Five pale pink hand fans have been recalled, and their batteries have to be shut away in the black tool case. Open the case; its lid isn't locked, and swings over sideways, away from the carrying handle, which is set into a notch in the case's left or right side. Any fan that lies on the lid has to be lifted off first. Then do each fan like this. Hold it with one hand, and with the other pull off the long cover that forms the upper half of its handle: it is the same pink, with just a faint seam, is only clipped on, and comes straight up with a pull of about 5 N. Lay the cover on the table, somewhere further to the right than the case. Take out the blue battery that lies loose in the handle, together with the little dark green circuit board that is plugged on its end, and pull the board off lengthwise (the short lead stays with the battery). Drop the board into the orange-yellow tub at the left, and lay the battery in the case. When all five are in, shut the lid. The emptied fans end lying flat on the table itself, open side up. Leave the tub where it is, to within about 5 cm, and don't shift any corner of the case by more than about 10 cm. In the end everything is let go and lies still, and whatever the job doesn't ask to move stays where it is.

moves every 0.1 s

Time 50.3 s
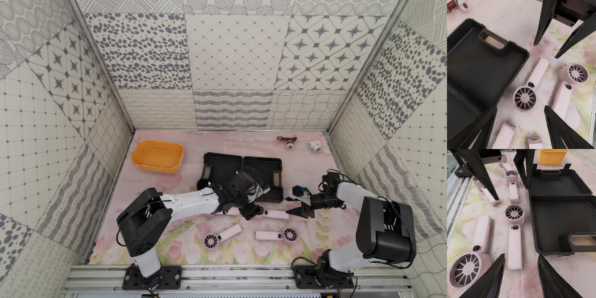C551 R565702338421561512515500599049 L533699337560576523541495409077

R497509491500498496500 L496494499504491500500
R498508492500499496500 L500489502505492499500
R498507493500499496500 L501489502505493498500
R497507492499498496500 L501491501505494499500
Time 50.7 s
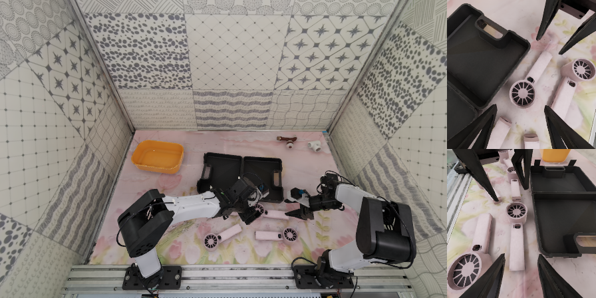C551 R564704336422562511514500599049 L532702335557578525545496411077

R497506492499498496500 L501492500505495499500
R498506492499499496500 L502492501504495499500
R498506492499499497500 L502493501504496498500
R498506492499499497500 L502494501504496499500
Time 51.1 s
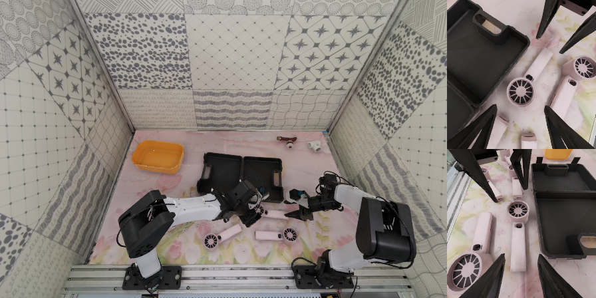C551 R564705336423563510513500599049 L532703333555579526547497412077

R498505493499499497500 L501495501504496499500
R498505493499499497500 L502493502504496498500
R498504493499499497500 L502492504504496498500
R499504493 L502491505504497498500
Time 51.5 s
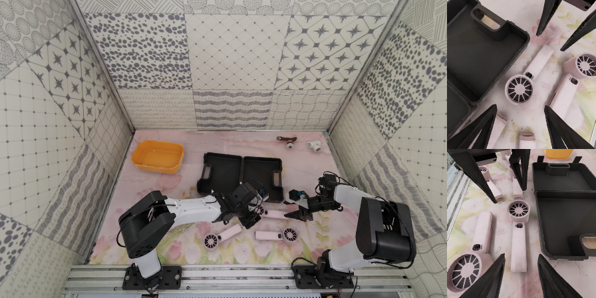C551 R564705336423563510512500599049 L531704332554580527548497412077

R499504494 L503489505504497498500
R499503494 L503489505504497498500
R499502495 L504489505504497498500
R500501497 L504489505504498497500
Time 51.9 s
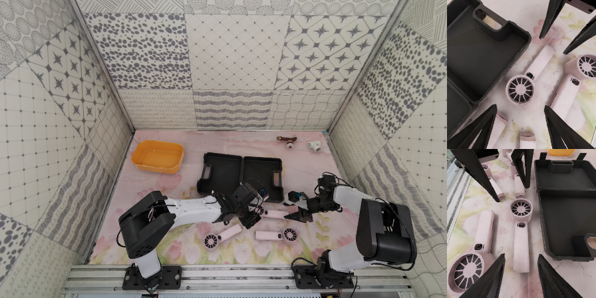C551 R563706334424565509512500599049 L531704333553580528549498413077

L503490504503499497500
L503490504502499498500
L502492502
L501493501
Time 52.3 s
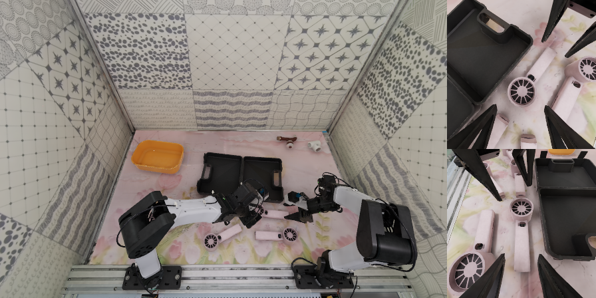C551 R564706334425565509512500599049 L532703334553579530550499413077

L502493501
L502494500
L502496500
hold
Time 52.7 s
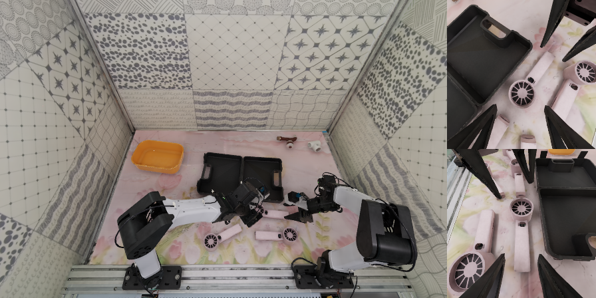C551 R564706334425565509512500599049 L533701334555578531550499414077

L499501499
L498502499
L499502499
L499502499
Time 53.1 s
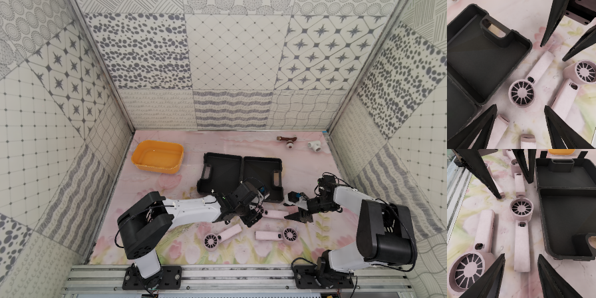C551 R564706334425565509512500599049 L532701334554578531550499414077

hold
hold
R495507502 L506509503
R490513503 L512517506
R491512503 L512517506
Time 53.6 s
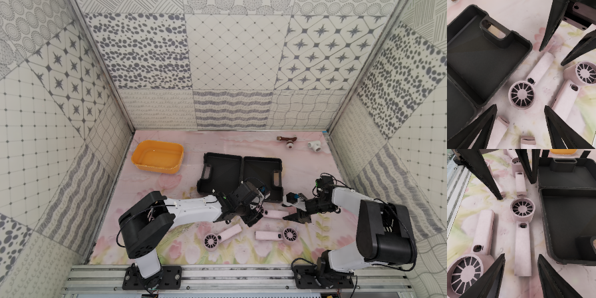C551 R562708333425565508511500599049 L534702335554578531550499414077

R493514505 L512524506
R495514507 L510524504
R494515505 L511523505
R495514505 L510522504
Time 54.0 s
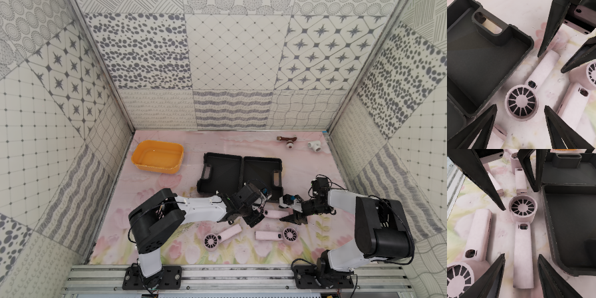C551 R560712334425565508511500599049 L536708336554579531550499413077

R496511505 L509519504
R497509505 L508517504
R498509503 L507516503
R498509503 L506517502
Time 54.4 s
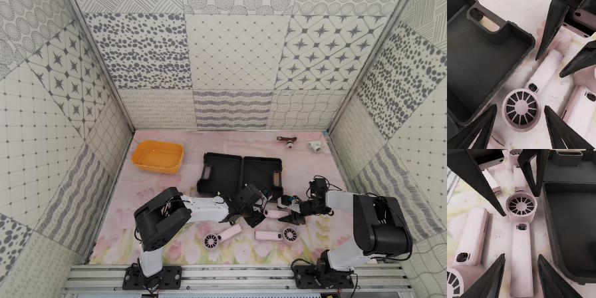C551 R559715335425565509511499599049 L537711336554578531550500413077

R498509502 L505518502
R498507502 L504517502
R499505502 L503515501
R499504501 L502513500
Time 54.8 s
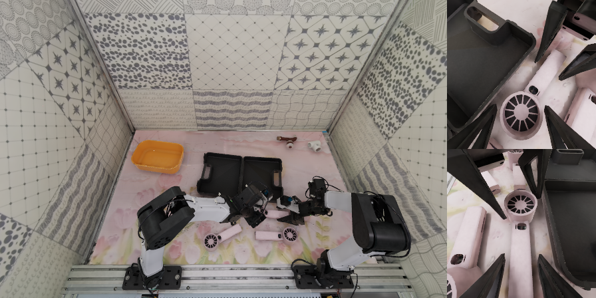C551 R559716335425565509512499599049 L538712337555578531550500413077

R499504501 L502512500
R499504500 L501513500
R499503500 L500511499
R500502500 L500507499
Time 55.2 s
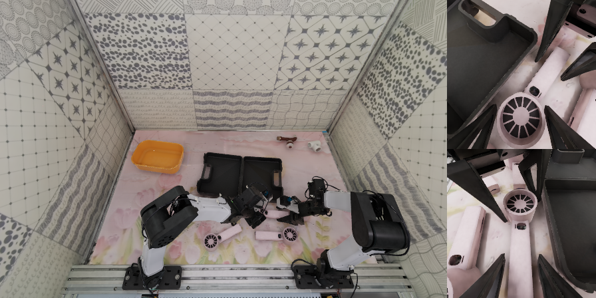C551 R558716335425565509512500599049 L538714337554578531550500413077

R500501500500499500467 L500502499500500499462
R500501500500499500467 L499502499500500500462
R500500501500499500482 L498503499500500500480
R500500501500499500485 L498503499500500501483
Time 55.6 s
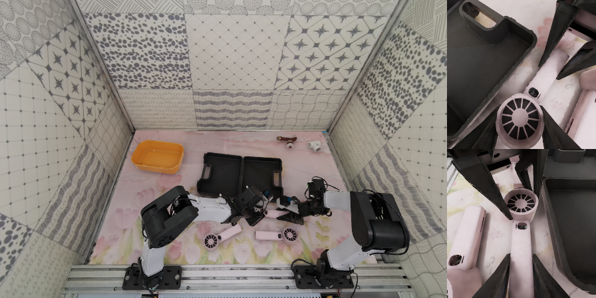C551 R558717335424565509512500599032 L539714337555577531550499413058

R500500501500500500485 L498503499500500501483
R500500501500500500485 L498503499500500501483
L498503499
L498503499
L498503499
L498503499
L498503499
L498503499
L498503499
L498503499
R501498501 L490509496498500505490
R501496501 L483515493497500509490
R502492501 L477519490496500513490
R502489501 L470524488495501517490
R502485500 L470524488495500517490
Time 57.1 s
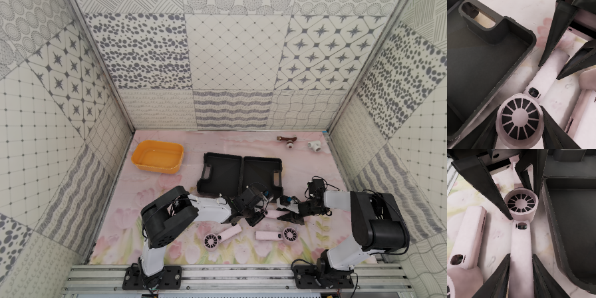C551 R559717335425565508512502599032 L539714337555577531550499413058

R503482501 L471523489495500516490
R503479501 L471523489495500516490
R502476501503499502490 L471523490495500516490
R502476501503499502490 L471523490495500516490
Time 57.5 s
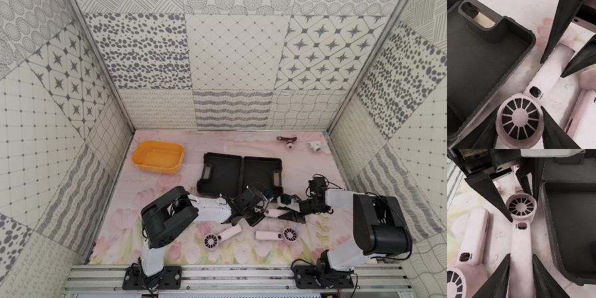C551 R559713335425566507511502599032 L539714337555578531550500413058

R503477500 L471523490495500516490
R505469500 L472522490495500515490
R508460500 L472522490495500515490
R514454501502503502490 L472522490495500515490
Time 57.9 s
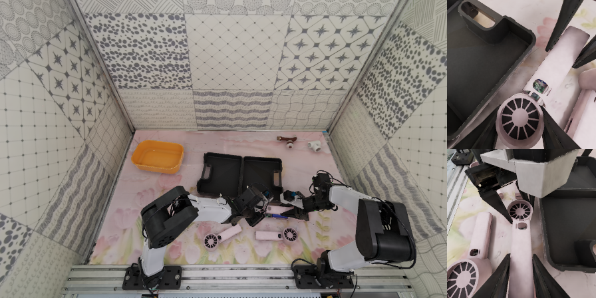C551 R561706336426566508511500599032 L539714337555578531550500413058

R519453499501506502490 L472522490495500515490
R527461497499508502490 L480516493497500511490
R532467498499508503490 L487510496498500506490
R536477500499507503490 L493505498499500502490
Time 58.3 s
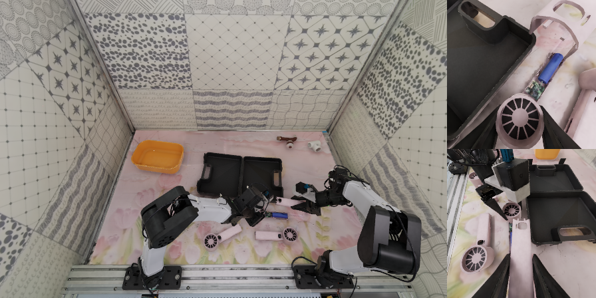C551 R571695338427566517521499598032 L539714337555578531550500413058

R537484501499506503490 L500500501500500499490
R537493501499506503490
R537498501500506502490 L498501500
R534507502501506501490 L498501500
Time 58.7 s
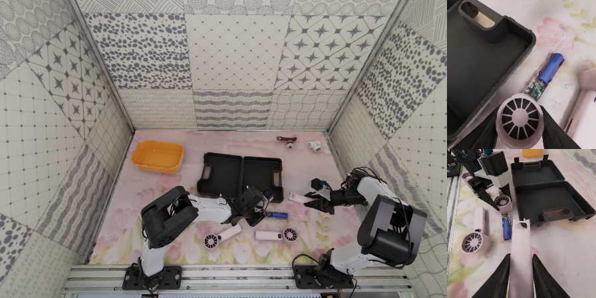C551 R584695341428565523531501595032 L539714337555578531550500413058

R530516502501506501490 L498502500
R521527501501506500490 L498502500
R514534502502506499490 L498501500
R507526500502504499490 L498501500
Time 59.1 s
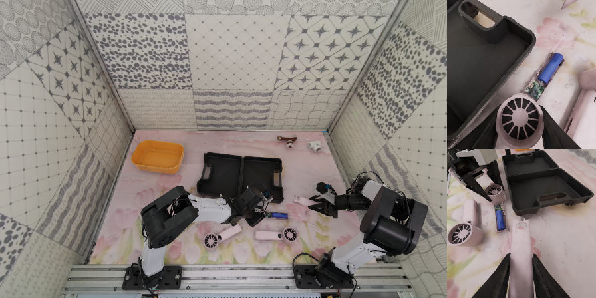C551 R590704341428564527537503593032 L539714337555578531550500413058

R505524502502505499490 L498501500
R506521504503506498490 L498502500
R504522502502507499490 L499501500
R504519502501506500490 L499501499
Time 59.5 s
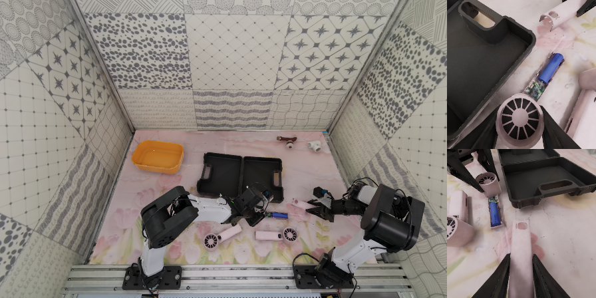C551 R591711341430565530540501592032 L539714337555578531550500413058

R504515503501505500490 L499501499
R504512503501504500490 L498501500
R503510501501503501490 L498501500
R502508500501503501490 L498502499
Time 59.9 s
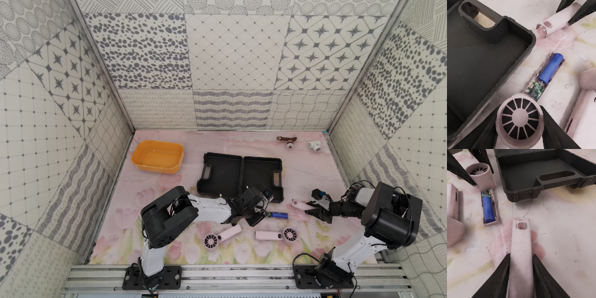C551 R591716341431566532542500591032 L539714337555578531550500413058

R502508500500503501490 L499502499
R501507499500503501490 L499502499
R501507500
R500504499 L499502499
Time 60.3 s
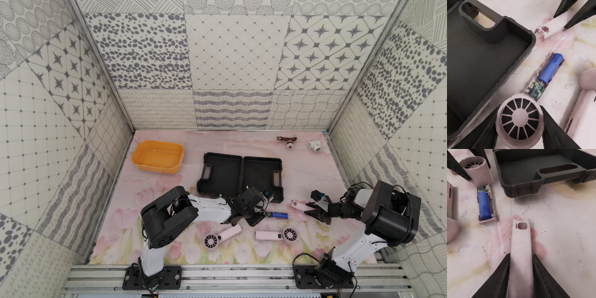C551 R592718342432566532543499590032 L539714337555577531550500413058

L499502499
L499502499
R500499498 L499501499
R499499497500501502514 L498501499
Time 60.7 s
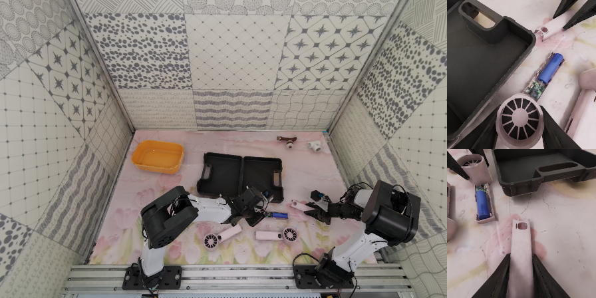C551 R592719342432566533543499590032 L539714337555577531550500413058

R500499498500501502513 L499501499
R500498498500501502510 L499501499
R499498499
R499499499 L499501499
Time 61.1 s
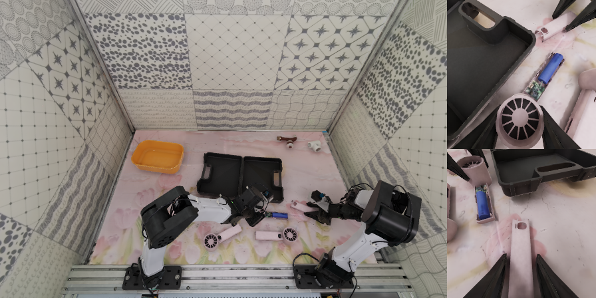C551 R592719342432565534544499590043 L539714337555577531550500413058

R498499499 L499501499
R499499499 L499501499
L499501498
L499501498
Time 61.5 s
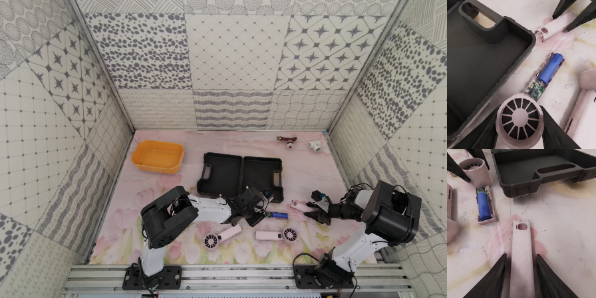C551 R592719341431564534544500590043 L539714337555577531550500413058

L499501498
L499501499
L499501499
L499501499
L499501498
L499501498
R500492500 L499501498
R500484500 L499501499
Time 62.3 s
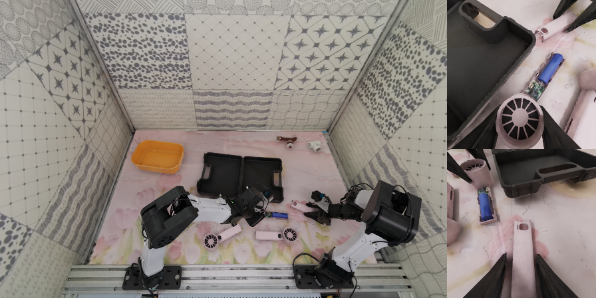C551 R591718341431564533544502590043 L539714337555577531550500413058

R501473501 L499502499
R502462503 L499501499
R489467500502495498500 L499501498
R473478495501490499500 L499501498
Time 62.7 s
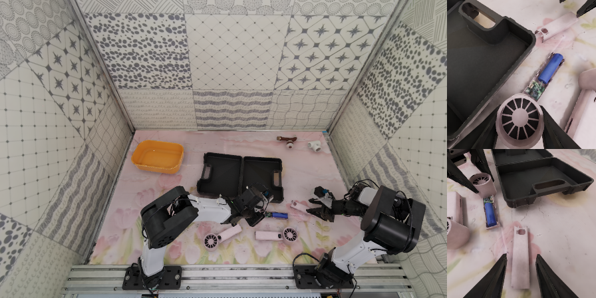C551 R591710341431565533543499590043 L539714337555577532550500413058

R460487490499485500500 L499501498
R456491488499484500500 L499501499
R458492488499485500500 L499501499
R459492489499486500500 L499501499
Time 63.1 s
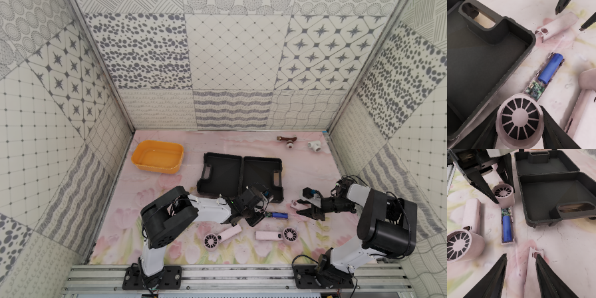C551 R577707338426564519524500597043 L539714337555577532550500413058

R462493491499487500500 L499501498
R463494491499488500500 L499501498
R468499493500493500500 L499501498
R471504495501497499500 L499501499
